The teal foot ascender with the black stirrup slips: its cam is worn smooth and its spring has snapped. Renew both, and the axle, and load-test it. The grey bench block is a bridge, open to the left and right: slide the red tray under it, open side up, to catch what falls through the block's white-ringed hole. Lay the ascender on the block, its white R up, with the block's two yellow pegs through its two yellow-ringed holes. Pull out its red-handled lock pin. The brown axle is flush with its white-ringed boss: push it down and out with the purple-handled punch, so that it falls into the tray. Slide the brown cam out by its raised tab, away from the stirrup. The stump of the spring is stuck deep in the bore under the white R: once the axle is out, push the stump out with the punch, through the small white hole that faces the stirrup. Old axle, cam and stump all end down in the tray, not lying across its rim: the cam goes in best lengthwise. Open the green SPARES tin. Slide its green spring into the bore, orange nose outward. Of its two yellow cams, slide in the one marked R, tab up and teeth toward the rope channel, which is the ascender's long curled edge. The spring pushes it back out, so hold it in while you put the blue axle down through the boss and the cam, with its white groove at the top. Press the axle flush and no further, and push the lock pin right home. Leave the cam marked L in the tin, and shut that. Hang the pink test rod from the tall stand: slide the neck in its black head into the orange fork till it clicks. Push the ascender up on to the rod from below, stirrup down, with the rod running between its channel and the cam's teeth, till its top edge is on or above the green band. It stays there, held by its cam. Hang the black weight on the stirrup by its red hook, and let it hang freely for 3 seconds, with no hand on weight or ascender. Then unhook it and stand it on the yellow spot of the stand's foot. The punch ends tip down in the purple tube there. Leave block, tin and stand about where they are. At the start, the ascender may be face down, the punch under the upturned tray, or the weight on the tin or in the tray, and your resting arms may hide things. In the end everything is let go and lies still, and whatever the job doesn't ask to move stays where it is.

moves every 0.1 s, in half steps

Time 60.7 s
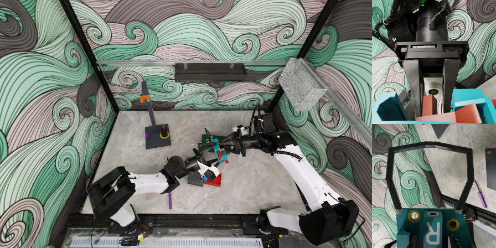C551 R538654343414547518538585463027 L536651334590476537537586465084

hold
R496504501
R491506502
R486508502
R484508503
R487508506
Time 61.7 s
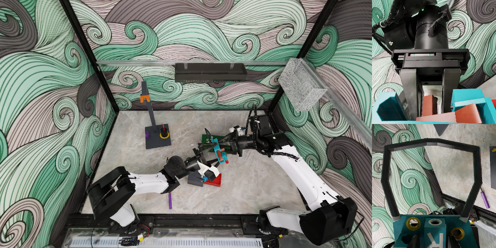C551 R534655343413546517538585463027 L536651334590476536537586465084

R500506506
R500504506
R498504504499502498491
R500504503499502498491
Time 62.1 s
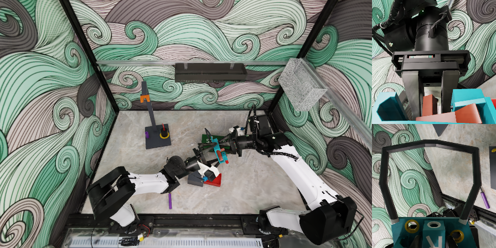C551 R534655343413547517538584462021 L536651334590476536537586465084

R500502503500502497484
R501502502502502499486
R501502502502502499487
R501502502502502499492
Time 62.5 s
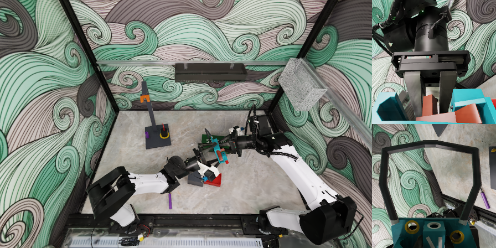C551 R534656343413547517538584462018 L536651334590476536537586465084

R501500502502502499492
R501500502502500499492
hold
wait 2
L501498502500500500514
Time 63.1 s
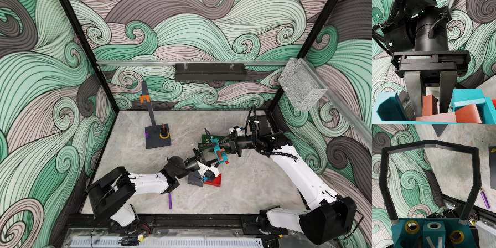C551 R534656343413547517538584462018 L536651334590476536537586465084

L501500502500500500510
L501500502500500500508
R499494498 L501504502
R500494497 L501504502
R500494497 L501504502
R500494497 L492508497
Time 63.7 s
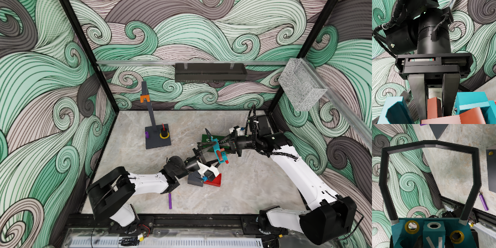C551 R534656344414548518539584462018 L536651334590475536538586465092

R497494497 L481510493
R497496497 L465514488
R497494497 L456518486
R499492498 L460518490
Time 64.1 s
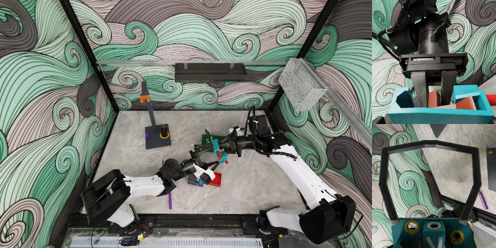C551 R534657343414548517539584462018 L532651331590475535537586465093

R499492498 L465518496
R500492500 L472518498
R498490501 L479538497492498507500
R498490501 L487550498489500512500
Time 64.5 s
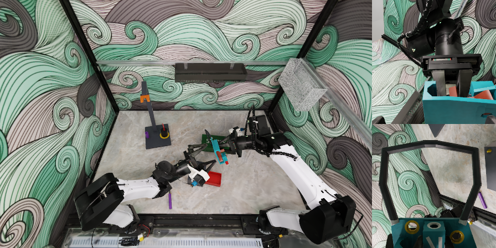C551 R534657343414549517540583461018 L526647330588468535543585469093

R498490501 L490554501488500513500
R500490503 L490552501488500513500
R498490501 L489552499488500513500
R498490501 L494552502488502513500
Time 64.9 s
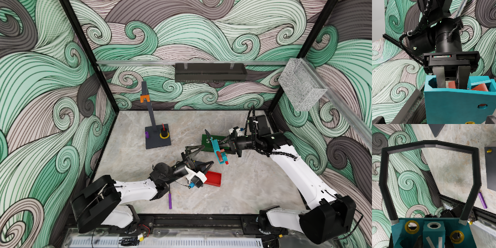C551 R534657343414549517540583461018 L523648329588468535543585470093

R498490501 L500550503488502513500
R498492501 L504550505486502515500
R498494501 L507552505486502515500
R498496501 L505554506486502515500
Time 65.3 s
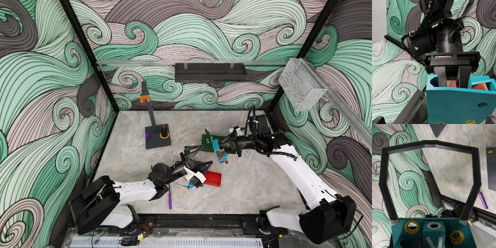C551 R534656343414548517539584462018 L523648329588467535543585470093

R499496498 L508556506485502516500
R499496498 L507552508486502515500
L508542506489500512500
L505532506492500509500
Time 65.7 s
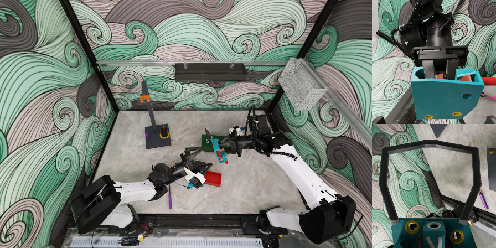C551 R534656343414548517539584462018 L523652329589473536539586466093

L504520505494500505500
L503508503
hold
hold
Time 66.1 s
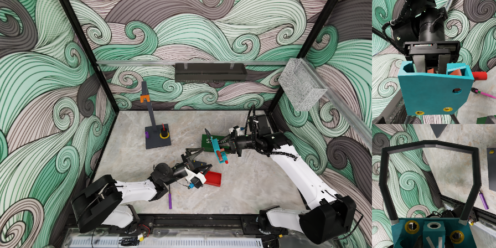C551 R534656343414548517539584462018 L524655329590476536537586464093

L500496500
L500494500
L500494500
L500496500
L500496500
L500494500
L499494498
L499494498
L492502494495492497492
L485510486486486493492
L474520483474478491484
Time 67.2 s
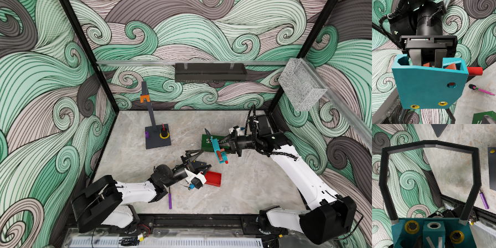C551 R534656343414548517539584462018 L523657328589478540538584462083

L467520478468472488484
R494512500502500490490 L460520485466464485484
R487524498504500480490 L458530492460460487484
R483542499507500465490 L455540497457458490484
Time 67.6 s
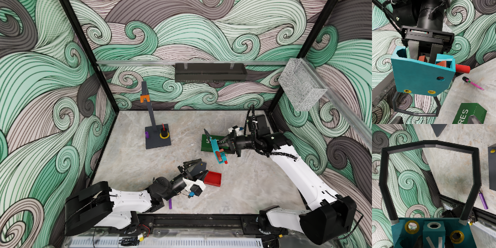C551 R532656342415549517541584464018 L520660322582480554548574454057

R482558500507502454490 L452540500457456490484
R486572505508504445490 L450544501457456490484
R489584509505506439490 L452550500457456493484
R492590512506508437490 L449552499457456493488
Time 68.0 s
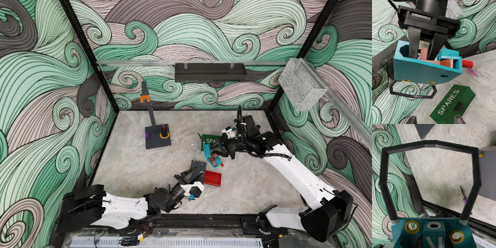C551 R526661340425564517558576470018 L515665319571488570561561449034

R495588512507510435490 L448552495458456494494
R499586511507510435490 L447554494458454494500
R502582514510510435490 L447556494458456497500
R505582514510510435490 L448552492458456497500
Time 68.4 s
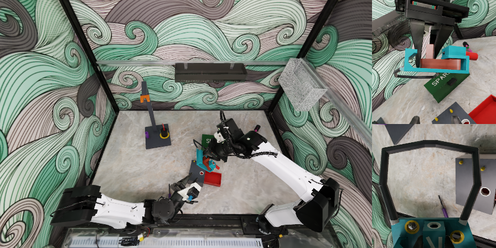C551 R521671339443580519576560474018 L509672316557501582572547449031

R505580514511512434490 L450544491459456493500
R508578512511512434490 L451546487461456495500
R509576513513512433490 L447554485462456499500
R513574512513512433490 L441558485463456503500
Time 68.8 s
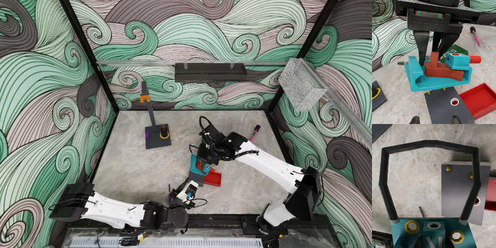C551 R516679339464591522588541477018 L506676313544516588584529453031

R516574512514512432490 L433564484464456505500
R518572511514510432490 L425566484464456508500
R522570510516510430490 L418560482463456506500
R529570515516510436490 L413552480463456503500
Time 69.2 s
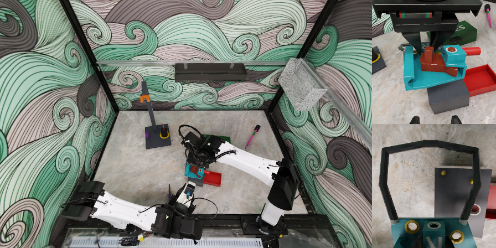C551 R510688338484595525595521479018 L503684309530534589591517463031

R537570518514510440490 L413548480462456502500
R549558523512508453490 L413546480461458505500
R555546526511508461490 L418542479463460506500
R554528522509506468490 L424538476463462506500
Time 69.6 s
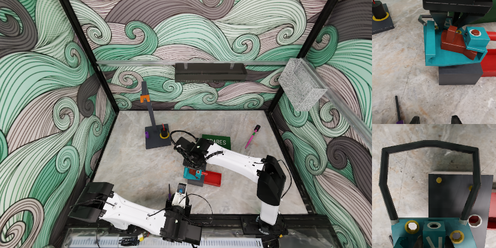C551 R510695340495596527597511478018 L496691305516551584598503480031

R549526516509506471490 L428538475464464508500
R547526514509504471490 L431536476463466509500
R546526513508504472490 L432536474464466510500
R547526512508504472490 L434534473462466512500
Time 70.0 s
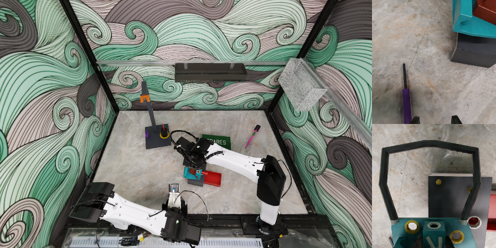C551 R510694340496596528597511478018 L490698301507567574600495496031

R547526512508504472490 L435532474464468510500
R546524510506504473490 L440520483474476512500
R541522507505504475490 L447518494483484514500
R532512504504502480490 L450520501492492518500
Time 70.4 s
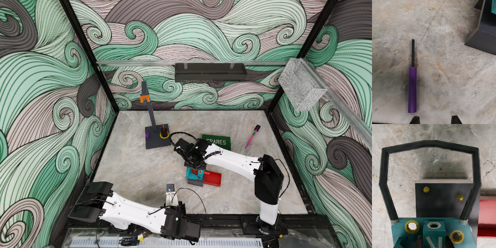C551 R514698341504595530597503477018 L488702298502577563599491508031

R521504503504502489490 L450524507494494521500
R513498502503500495490 L454522508496498520500
R504496502 L460520509497498518500
R500494500 L461514507500500518500
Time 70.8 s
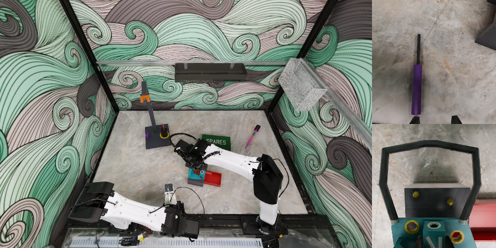C551 R516698341509595531597499476018 L486706298500579561599491512031

R499494498 L463512509500502518500
R497496500 L461514510502502520500
R497494500 L461514510503502521500
R497496500 L463510509503504521500
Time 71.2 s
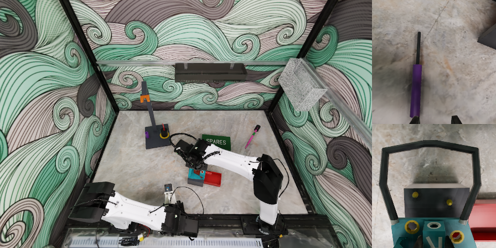C551 R516698341509595531597499476018 L486707299500580560599489513031

R497496500 L463506509503506524500
R497496500 L460504509503506524500
R497496500 L458502507503504524500
R497496500 L458502507503504524500
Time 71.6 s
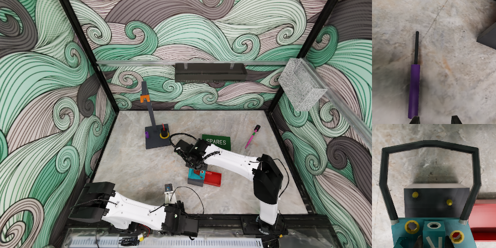C551 R516698341509595531597499476018 L486708299501580560599489513031

R497496500 L458502507503504524500
R497496500 L460500506503504524500
R497496500 L466498503503502521500
R497496500 L474498504503502516500
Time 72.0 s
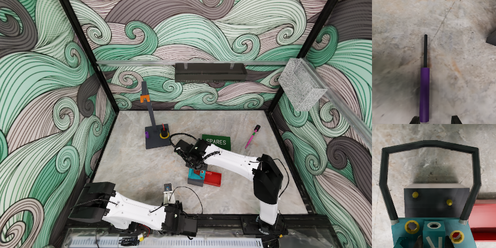C551 R516698341509595531597499477018 L483708300496579561599496512031

R497496500 L483498502501500510500
R497496500 L491498502
R497496500 L496498501
R497496500
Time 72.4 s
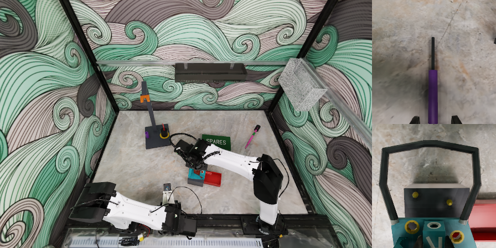C551 R516698341509595531597499477018 L481708300493579561599500511031

R497496500
R497496500
R497496500
R499502511 L501510504
R501506523 L501520510
R503516534 L499534517
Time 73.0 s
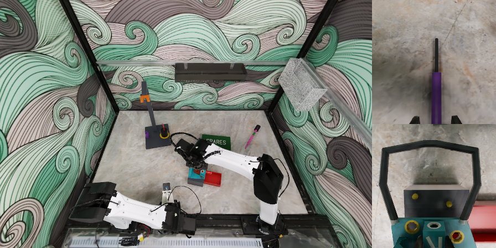C551 R516698343508595531597499477018 L480710301491579561599501512031

R503526543 L502542520
R498526531 L509532513500504494500
R495532518 L515530514502506493500
R492538507 L519526515503506492500
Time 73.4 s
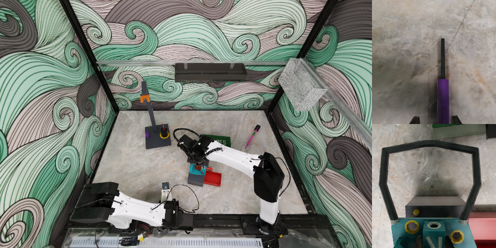C551 R517698347506594533597502476018 L478715303491579560599502512031

R493542504 L514524517502504493500
R496542501496498495490 L516520518503502495500
R500542500495498494490 L519516515505502493500
R502542499495498494490 L516516515505504493500
